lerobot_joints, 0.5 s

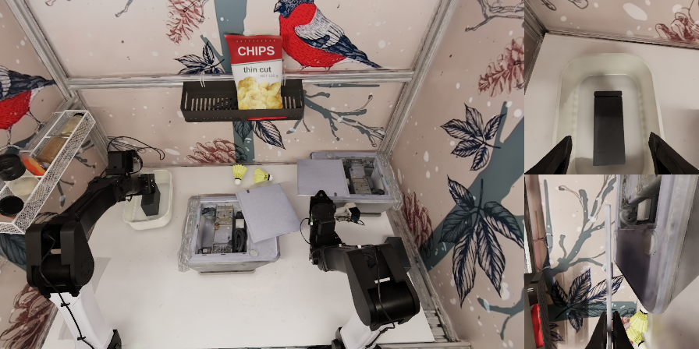R joints 11 92 33 50 23 89, 440 -290 167, 96 -22 -15, -16 -4 -99, 4. L joints 2 112 89 -26 -3 -4, 523 325 143, 65 8 -76, 11 -99 -1, 69. Camera -125 -85 900, 67 -1 -74, -3 -100 -1
{"right_j1.pos": 11.3, "right_j2.pos": 91.7, "right_j3.pos": 32.7, "right_j4.pos": 50.4, "right_j5.pos": 23.4, "right_j6.pos": 89.4, "right_grip.pos": 4, "left_j1.pos": 1.6, "left_j2.pos": 111.6, "left_j3.pos": 88.8, "left_j4.pos": -26.1, "left_j5.pos": -2.7, "left_j6.pos": -4.1, "left_grip.pos": 77}

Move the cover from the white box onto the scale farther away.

{"right_j1.pos": 8.5, "right_j2.pos": 98.8, "right_j3.pos": 26.2, "right_j4.pos": 68.9, "right_j5.pos": 17.7, "right_j6.pos": 84.4, "right_grip.pos": 0, "left_j1.pos": 2.0, "left_j2.pos": 117.9, "left_j3.pos": 85.5, "left_j4.pos": -17.5, "left_j5.pos": -2.6, "left_j6.pos": -4.6, "left_grip.pos": 78}
